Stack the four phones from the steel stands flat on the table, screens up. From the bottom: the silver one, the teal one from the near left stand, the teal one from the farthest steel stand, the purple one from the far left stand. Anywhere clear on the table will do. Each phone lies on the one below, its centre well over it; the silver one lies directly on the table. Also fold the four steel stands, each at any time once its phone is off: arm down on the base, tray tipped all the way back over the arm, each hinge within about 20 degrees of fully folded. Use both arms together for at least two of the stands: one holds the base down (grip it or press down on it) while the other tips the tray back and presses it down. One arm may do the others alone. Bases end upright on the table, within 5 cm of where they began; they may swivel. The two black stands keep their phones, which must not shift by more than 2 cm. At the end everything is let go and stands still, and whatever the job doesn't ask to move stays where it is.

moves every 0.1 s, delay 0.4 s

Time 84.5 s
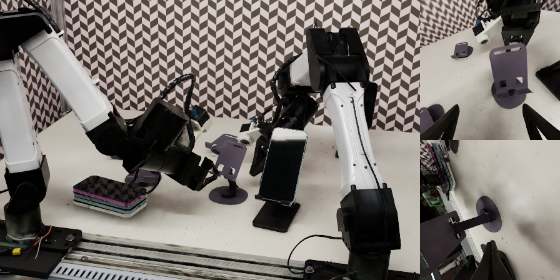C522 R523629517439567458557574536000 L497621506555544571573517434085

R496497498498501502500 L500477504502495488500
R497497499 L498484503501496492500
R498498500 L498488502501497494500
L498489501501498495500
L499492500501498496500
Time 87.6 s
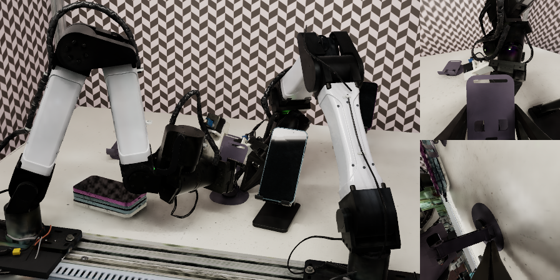C522 R518637512438565457556576534000 L512620511559518578579502439058

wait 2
R501503500
R502507500501499499500
R503509501 L489522496493501513490
R504510501502499498500 L479543492486502526490
R506512501502498496500 L469563487480503538490
R507515501503497495500 L461582483477504547490
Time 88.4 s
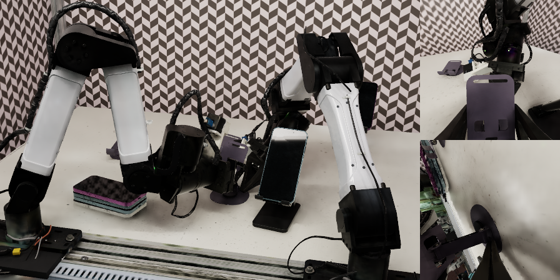C522 R518638513438565457556576534000 L512620511559518578580502439058

R510520501504496493500 L451589478469504554490
R513526502505495491500 L439595471461505560490
R513526502504496491500 L428597464453505566490
R512525502504496492500 L418599457445505571490
R512525502504496492500 L404607450446506573490
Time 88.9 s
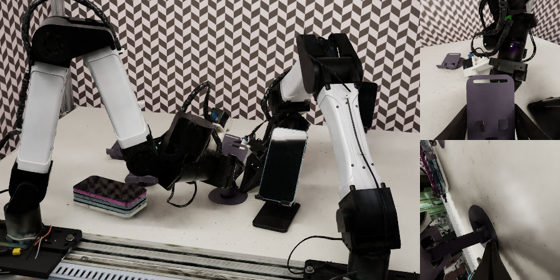C522 R517638513437565457555576534000 L512620512556533576580502440058

R512525501504496492500 L390614443446507576490
R511526501504495492500 L380618437448508576490
R511525501504495492500 L372618434451509576490
R510525499504495492500 L378609435457508569490
R509525498504495492500 L385603436462509563490
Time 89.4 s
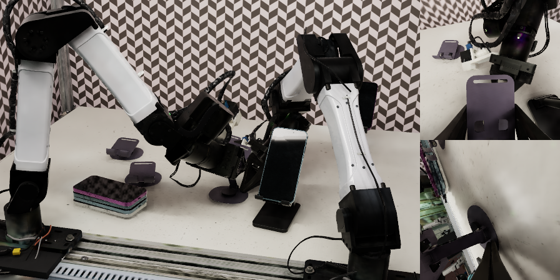C522 R518638513437565458556576534000 L512621512548554569581502442058

R508525496504495492500 L390600437464508559490
R507525494504495492500 L396597441467506555490
R507525494504496492500 L404592447471505550490
R507525493503495491500 L416581456476503543490
R508525494503495491500 L428568465481503537490
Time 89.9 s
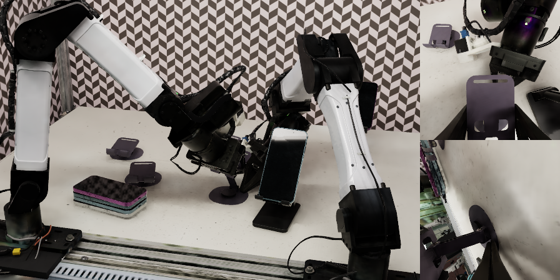C522 R518638513437565458556576534000 L511623511543568559580501440058

R511525497504495490500 L439556472485503532490
R514525499504495490500 L448553476486503528490
R514525499504495490500 L456552479487503525490
R514525499504495490500 L450557475486505527490
R514525500504496490500 L444562472484505530490
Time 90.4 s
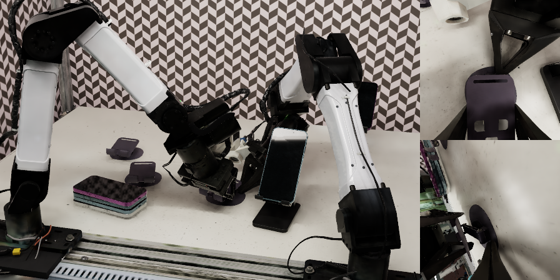C522 R516638512436564457554577534000 L506634505534581547580501440058

R514525500504496490500 L438565468483506532490
R514525500504495490500 L432569466481506535490
R514525500504495490500 L433566466482506534490
R514525500504495490500 L433565466482506534490
R514525500504495490500 L434564466482506533490
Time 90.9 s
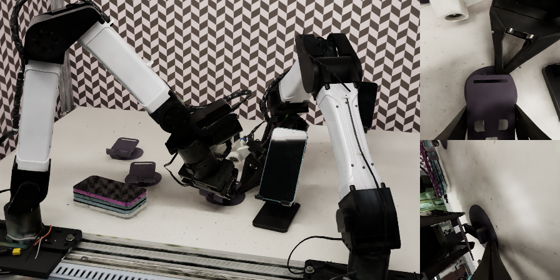C522 R516638512436564457554577534000 L506635505533582546581501441058

R514525500504495490500 L434564466482506533490
R514525500504495490500 L433564466482506533490
R514525500504495490500 L434564466482506533490
R514525500504496490500 L434564466482506533490
R514525500504495490500 L434564466482506533490
R514525500504495490500 L434564466482506533490
R514525500504495490500 L434564466482506533490
R514525500504495490500 L461540480489503520490
R514525500504495490500 L488515494496501507490
R514525500504496490500 L493513496498501505490
R514525500504496490500 L497509498499500503490
R509517500502497494500 L497509498499500503521
R504508500500499497500 L496510498499501503521
R503505499500500498500 L495511497499501504516
R502502499499500499500 L497506499
R507491502500500498514 L495494497
R512480506500500497507 L494482494
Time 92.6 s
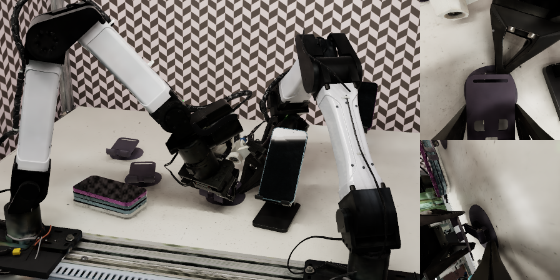C522 R516638512436564457554577534000 L506635505532583545581501441069

R522461512506502488540 L494466485500507502505
R532448516511504478540 L498450479500514501505
R543433515516510469540 L503446468499526500511
R550421518521515465540 L502453459498536503508
R558433519523521461540 L497463453498542505512
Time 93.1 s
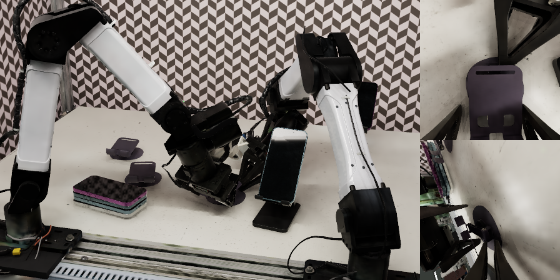C522 R516635514436564458555577534017 L503636504528586543581504441078

R564453521522525459526 L494467450498546506508
R567481523520528460509 L493467453499545503505
R568497528520530461500 L493466455499543500500
R559502526518526468500 L494472463500535499500
R550497525518522474500 L495477470501529498500
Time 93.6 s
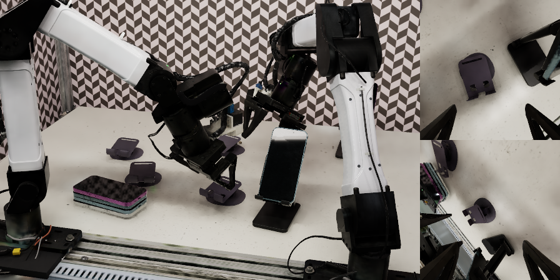C522 R529612522457589483580546539093 L502620492539587530559501419095

R535491520515515483500 L498484481501520498500
R524487515513510489500 L500488488502513498500
R517486511510506493500 L503489493502508497500
R514487507508504495500 L504489495502506496500
R512487505507503495500 L505488496501505496500
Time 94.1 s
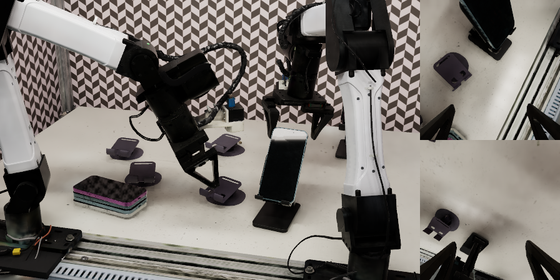C522 R546612527491600504598508519098 L499611479545589509522499402098

R512487505507503496500 L505488496501504496500
R509489504506503497500 L505489497501503496500
R506493502504502498500 L504492498501502497500
R503499501 L502496499
R501502500 L502499500
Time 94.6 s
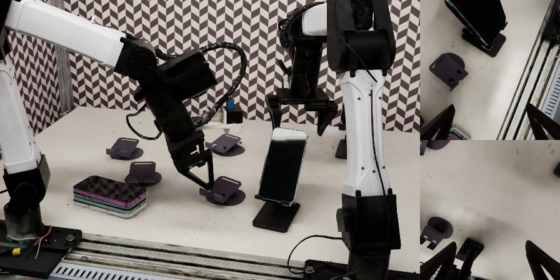C522 R549611530497600509599502514098 L498611478544589507515500401098

R499502500
hold
hold
hold
hold
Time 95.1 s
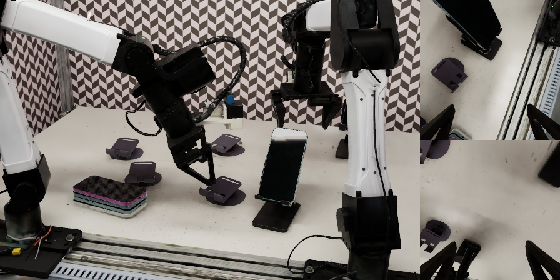C522 R551608531500599514599498512098 L499609477547588506513500401098

hold
hold
hold
hold
hold
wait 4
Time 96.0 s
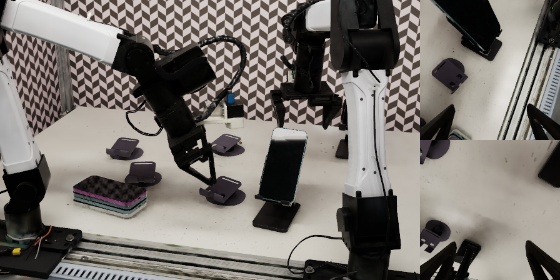C522 R551608531500599514599498512098 L500608477547588506513500401098

hold
hold
hold
hold
hold
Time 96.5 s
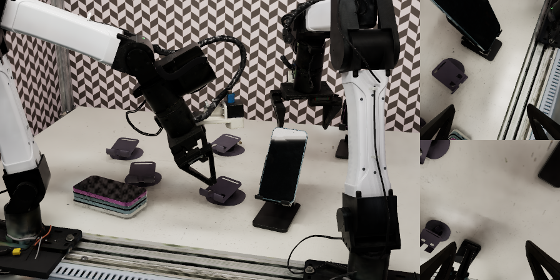C522 R551608531500599514599498512098 L500608477547588506513500401098

hold
hold
hold
hold
hold
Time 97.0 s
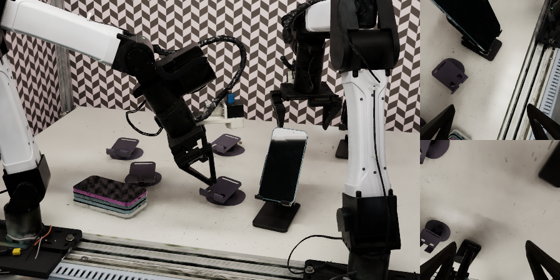C522 R551608531500599514599498512098 L500608477547588506513500401098

done
